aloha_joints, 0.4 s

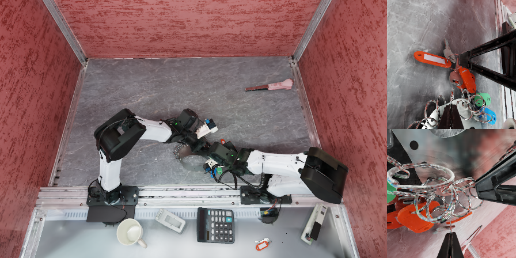R joints 62 68 23 -23 33 -66, 185 -159 42, 64 1 -77, 66 51 55, 1. L joints -49 113 55 7 42 -2, 195 -91 33, -20 -79 -59, -82 -19 54, 1. Camera -189 -20 968, 46 0 -89, -1 -100 -1
[-0.852, 1.977, 0.959, 0.125, 0.733, -0.034, 0.01, 1.076, 1.183, 0.402, -0.398, 0.577, -1.149, 0.01]

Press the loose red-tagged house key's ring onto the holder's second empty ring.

[-0.810, 2.021, 1.013, 0.066, 0.875, -0.123, 0.00, 0.992, 0.965, 0.213, -0.107, 0.445, -1.326, 0.00]
